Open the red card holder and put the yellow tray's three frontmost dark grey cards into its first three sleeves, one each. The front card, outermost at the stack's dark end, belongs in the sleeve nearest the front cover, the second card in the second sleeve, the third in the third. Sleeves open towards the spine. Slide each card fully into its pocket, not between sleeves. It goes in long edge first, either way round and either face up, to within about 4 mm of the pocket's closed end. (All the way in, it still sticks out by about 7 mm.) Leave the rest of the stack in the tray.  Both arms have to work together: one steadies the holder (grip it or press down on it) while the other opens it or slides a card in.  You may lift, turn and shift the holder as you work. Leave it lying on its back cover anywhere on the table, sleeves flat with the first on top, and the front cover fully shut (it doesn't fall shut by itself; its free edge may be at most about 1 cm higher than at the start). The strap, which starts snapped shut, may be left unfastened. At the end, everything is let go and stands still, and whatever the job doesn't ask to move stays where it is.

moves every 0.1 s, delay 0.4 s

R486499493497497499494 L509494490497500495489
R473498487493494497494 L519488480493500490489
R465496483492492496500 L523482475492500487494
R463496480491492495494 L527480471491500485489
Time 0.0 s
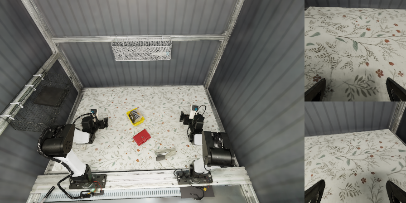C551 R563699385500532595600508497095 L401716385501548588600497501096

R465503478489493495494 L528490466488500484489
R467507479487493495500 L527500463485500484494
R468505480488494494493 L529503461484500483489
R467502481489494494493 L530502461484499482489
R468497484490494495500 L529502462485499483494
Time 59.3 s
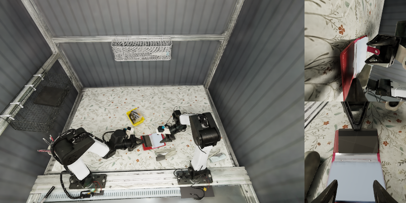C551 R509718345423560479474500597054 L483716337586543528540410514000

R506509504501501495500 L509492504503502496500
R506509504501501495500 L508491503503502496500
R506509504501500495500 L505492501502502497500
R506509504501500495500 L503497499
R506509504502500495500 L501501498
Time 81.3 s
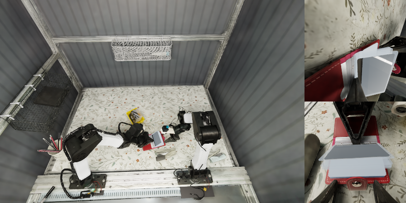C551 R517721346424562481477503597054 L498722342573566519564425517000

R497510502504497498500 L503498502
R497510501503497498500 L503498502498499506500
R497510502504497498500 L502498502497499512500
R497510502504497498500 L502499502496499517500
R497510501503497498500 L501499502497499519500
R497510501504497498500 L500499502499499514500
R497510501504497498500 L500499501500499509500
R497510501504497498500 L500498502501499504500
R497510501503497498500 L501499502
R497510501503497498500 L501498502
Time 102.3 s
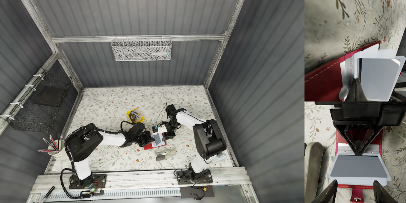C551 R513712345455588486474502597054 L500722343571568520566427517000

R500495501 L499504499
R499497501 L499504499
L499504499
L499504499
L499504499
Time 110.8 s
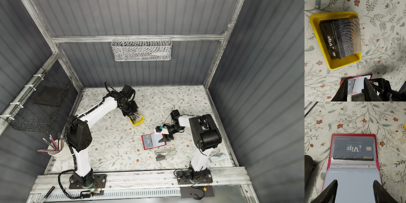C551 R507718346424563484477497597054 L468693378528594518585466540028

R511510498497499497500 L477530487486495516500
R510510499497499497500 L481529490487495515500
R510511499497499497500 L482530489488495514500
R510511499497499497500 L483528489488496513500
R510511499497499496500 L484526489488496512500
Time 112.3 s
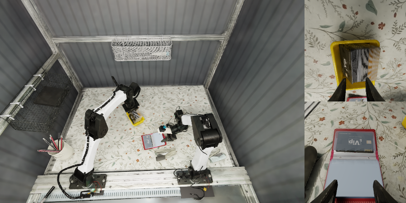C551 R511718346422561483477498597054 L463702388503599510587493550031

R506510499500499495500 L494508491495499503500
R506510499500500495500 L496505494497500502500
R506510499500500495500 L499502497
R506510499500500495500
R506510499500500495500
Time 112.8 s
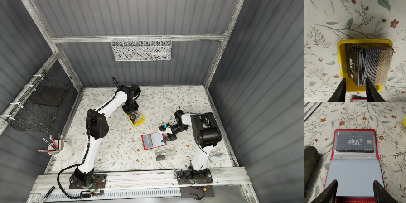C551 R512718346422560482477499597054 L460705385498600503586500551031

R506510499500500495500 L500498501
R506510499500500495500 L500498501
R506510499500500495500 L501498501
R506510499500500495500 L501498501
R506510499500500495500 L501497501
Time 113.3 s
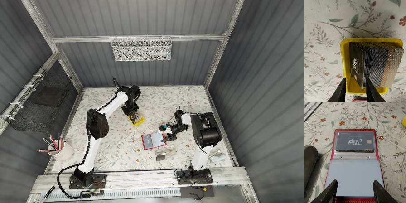C551 R512718346422560482477499597054 L460707384497600502586502551031

R506510499500500495500 L500497501
R506510499500500495500 L501497501
R506510499500500495500 L501498501
R506510499500500495500 L501498501
R506510499500500495500 L501498501
R506510499500500495500 L500498501
R506510499500500495500 L501498501
R506510499500500495500 L500497501
R506510499500500495500 L500501500
R506510499500500495500 L500504501
R506510499500500495500 L500506501500499500500
R506510499500500495500 L501503502
R506510499500500495500 L501503502
R506510499500500495500 L500505501
R506510499500500495500 L500505500
R506510499500500495500 L500503500
R506510499500500495500
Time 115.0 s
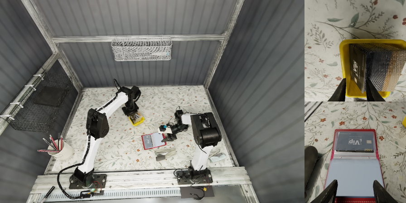C551 R512718346422560482477499597054 L460709384497600501586502551031

R506510499500500495500
R506510499500500495500
R506510499500500495500
R506510499500500495500
R506510499500500495500
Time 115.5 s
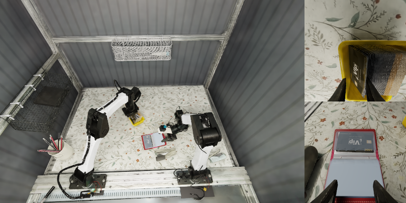C551 R512718346422560482477499597054 L460710384496600501586503551031

R506510499500500495500
R506510499500500495500
R506510499500500495500 L500498501
R506510499500500495500 L501498501
R506510499500500495500 L500498500
R506510499500500495500 L500498501
R506510499500500495500 L501498501
R506510499500500495500 L501498500
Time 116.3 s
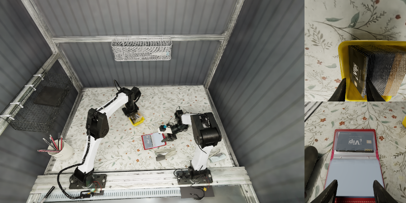C551 R512718346422560482477499597054 L460710384497600501586502552031

R506510499500500495500 L500498501
R506510499500500495500 L500498501
R506510499500500495500 L500498501
R506510499500500495500
R506510499500500495500
R506510499500500495500
R506510499500500495500
R506510499500500495500
R506510499500500495500
R506510499500500495500
R506510499500500495500 L500501500500500500481
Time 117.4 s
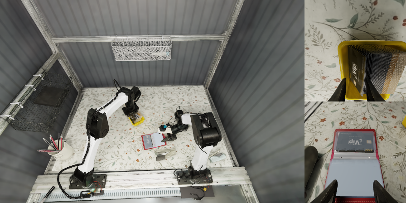C551 R512718346422560482477499597054 L460709384497600502586502552031

R506510499500500495500 L501500501500500500481
R506510499500500495500 L501500501500500500490
R506510499500500495500
R506510499500500495500 L500503499
R506510499500500495500 L500504499
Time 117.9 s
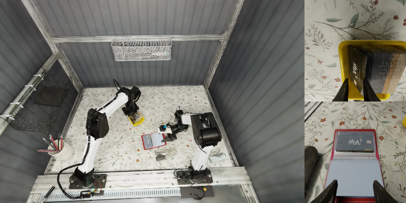C551 R512718346422560482477499597054 L460709384497600502586502552013

R506510499500500495500 L500504499
R506510499500500495500 L500503499
R506510499500500495500 L500503499
R506510499500500495500 L500503499
R506510499500500495500 L500503499
R506510499500500495500 L500503500
R506510499500500495500 L499503500
R506510499500500495500 L499503500
R506510499500500495500 L500503499
R506510499500500495500 L500503499
R506510499500500495500 L500503499
R506510499500500495500 L499503500
R506510499500500495500 L500502500
R506510499500500495500
R506510499500500495500
R506510499500500495500
R506510499500500495500
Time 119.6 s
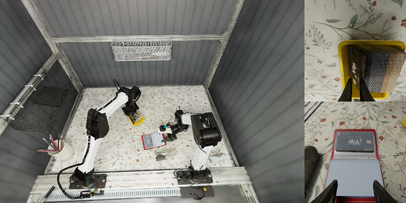C551 R512718346422560482477499597054 L460709384497600502586502552013

R506510499500500495500
R506510499500500495500 L499493501
R506510499500500495500 L498486502
R506510499500500495500 L498486502500500500519
R506510499500500495500 L498488501500500500519
R506510499500500495500 L497494499500500500510
R506510499500500495500 L497498499
R506510499500500495500 L497498500
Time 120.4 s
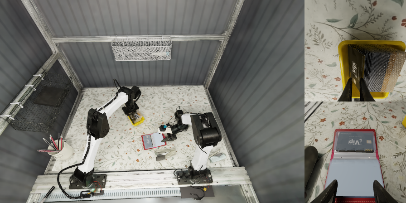C551 R512718346422560482477499597054 L460707385497600503586501552022

R506510499500500495500 L497498500
R506510499500500495500 L498498500
R506510499500500495500 L498498500
R506510499500500495500 L499498500
R506510499500500495500 L499498499
R506510499500500495500 L500497500
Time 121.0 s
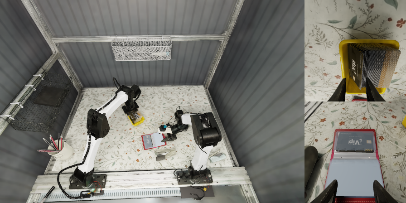C551 R512718346422560482477499597054 L460706385497600502585501552032

R506510499500500495500 L500497500
R506510499500500495500 L501495502
R506510499500500495500 L501495502
R506510499500500495500 L501495502
R506510499500500495500 L501496502
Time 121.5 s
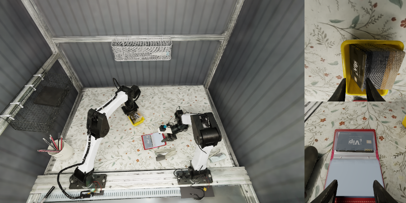C551 R512718346422560482477499597054 L459707384496600501585503552032

R506510499500500495500 L501496502
R506510499500500495500 L501496502
R506510499500500495500 L501496501
R506510499500500495500 L501496502
R506510499500500495500 L501496501
R506510499500500495500 L501496501
R506510499500500495500 L501497501
R506510499500500495500 L501498501
R506510499500500495500
R506510499500500495500
R506510499500500495500
R506510499500500495500 L500503501
R506510499500500495500 L500506500
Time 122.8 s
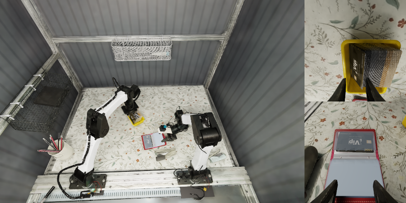C551 R512718346422560482477499597054 L460706385497600502585501552032

R506510499500500495500 L500510499
R506510499500500495500 L499510498
R506510499500500495500 L498511497
R506510499500500495500 L498510497
R506510499500500495500 L498510496
R506510499500500495500 L498509496
R506510499500500495500 L498507497
R506510499500500495500 L498506496
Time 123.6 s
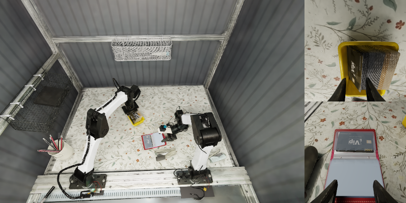C551 R512718346422560482477499597054 L460707386498600504585500552032

R506510499500500495500 L497506495
R506510499500500495500 L497506495497500502500
R506510499500500495500 L497506495497500502500
R506510499500500495500 L498505496
R506510499500500495500 L498505496
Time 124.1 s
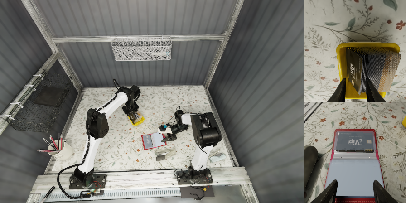C551 R512718346422560482477499597054 L460708386498600504585499552032

R506510499500500495500 L498505496
R506510499500500495500 L498505497
R506510499500500495500 L499505497
R506510499500500495500 L499505498
R506510499500500495500 L499504499
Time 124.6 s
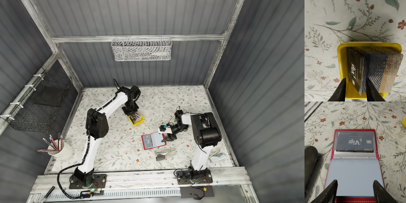C551 R512718346422560482477499597054 L460708385498600503585500552032

R506510499500500495500 L499504499
R506510499500500495500 L500504499
R506510499500500495500 L500504500
R506510499500500495500 L500504500
R506510499500500495500 L500504500
R506510499500500495500 L500504500
R506510499500500495500 L500503500
R506510499500500495500 L500503500
R506510499500500495500
R506510499500500495500
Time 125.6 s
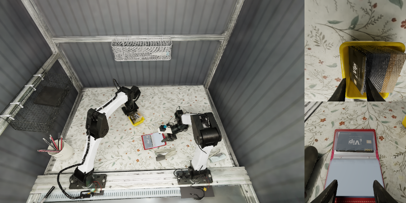C551 R512718346422560482477499597054 L459708385497600502585502552032

R506510499500500495500
R506510499500500495500 L500501500
R506510499500500495500 L500503500
R506510499500500495500 L501503501
R506510499500500495500 L501501502
R506510499500500495500 L502500502
R506510499500500495500 L502500502
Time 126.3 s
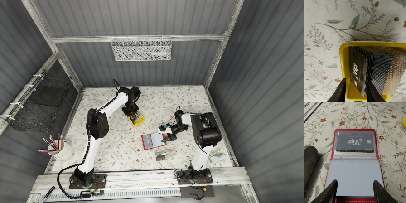C551 R512718346422560482477499597054 L459710384496600501585503552032

R506510499500500495500 L502500502
R506510499500500495500 L502500502
R506510499500500495500 L501499502
R506510499500500495500 L501500502
R506510499500500495500 L501500502
R506510499500500495500
R506510499500500495500
R506510499500500495500 L500500500501500499481
R506510499500500495500 L500500500501500499481
R506510499500500495500 L498500499500500500490
R506510499500500495500 L494499496
R506510499500500495500 L494499496
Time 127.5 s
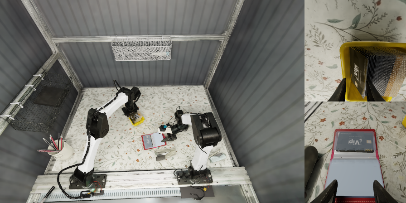C551 R512718346422560482477499597054 L460710385498600503586500552019

R506510499500500495500 L494499496
R506510499500500495500 L494500496
R506510499500500495500 L494500496
R506510499500500495500 L494499496
R506510499500500495500 L495500496
R506510499500500495500 L495499496
R506510499500500495500 L495499497
R506510499500500495500 L495492497
R506510499500500495500 L496484497
R506510499500500495500 L496483497498500502519
R506510499500500495500 L500486500500501500519
R506510499500500495500 L504493502501501499510
R506510499500500495500 L505497502
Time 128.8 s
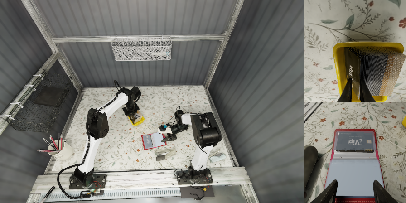C551 R512718346422560482477499597054 L459708384497600502585502552017

R506510499500500495500 L506497504
R506510499500500495500 L506497504
R506510499500500495500 L506497504
R506510499500500495500 L506497504
R506510499500500495500 L506497504
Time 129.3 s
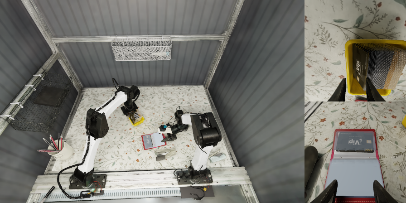C551 R512718346422560482477499597054 L458706384496600501585503552032

R506510499500500495500 L505498503
R506510499500500495500 L504500502
R506510499500500495500 L502502501
R506510499500500495500 L502502500
R506510499500500495500
R506510499500500495500
R506510499500500495500
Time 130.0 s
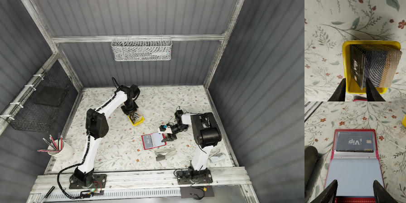C551 R512718346422560482477499597054 L459706385497600502585502552032

R506510499500500495500 L500503499
R506510499500500495500 L500506498
R506510499500500495500 L499508497499501500500
R506510499500500495500 L499507496
R506510499500500495500 L499505497
R506510499500500495500 L499505497
R506510499500500495500 L498505497
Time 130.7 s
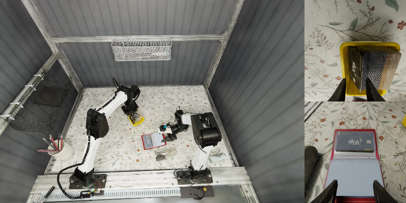C551 R512718346422560482477499597054 L459707385497600502586501552032

R506510499500500495500 L499503497
R506510499500500495500 L499501497
R506510499500500495500 L499501496
R506510499500500495500 L498500496
R506510499500500495500 L498500496
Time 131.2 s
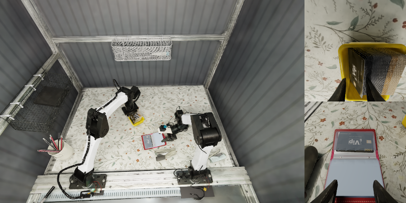C551 R512718346422560482477499597054 L459709385497600502586501551032

R506510499500500495500 L498499497
R506510499500500495500 L499498497
R506510499500500495500 L499497498
R506510499500500495500 L499497498
R506510499500500495500 L499497498
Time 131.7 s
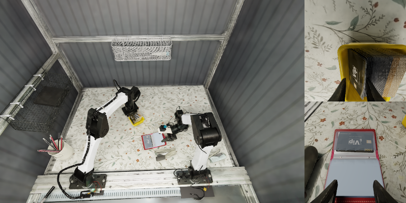C551 R512718346422560482477499597054 L459710385497600502586502551032

R506510499500500495500 L499495498
R506510499500500495500 L499492498
R506510499500500495500 L499493498
R506510499500500495500 L499493498
R506510499500500495500 L499493498
R506510499500500495500 L499493498
R506510499500500495500 L499493498
R506510499500500495500 L499493498
R506510499500500495500 L499493500
R506510499500500495500 L501494503
R506510499500500495500 L502494505503500499500
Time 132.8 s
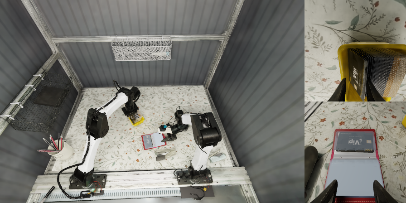C551 R512718346422560482477499597054 L459710384497600501586502551032

R506510499500500495500 L502496505503500499500
R506510499500500495500 L502498504
R506510499500500495500 L502499504
R506510499500500495500 L501500504
R506510499500500495500 L501500503
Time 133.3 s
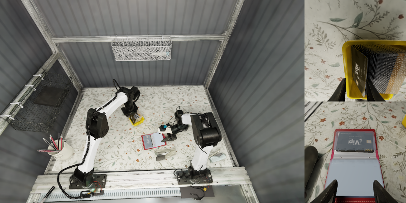C551 R512718346422560482477499597054 L458709383496600500586503551032

R506510499500500495500 L501500503
R506510499500500495500
R506510499500500495500
R506510499500500495500
R506510499500500495500
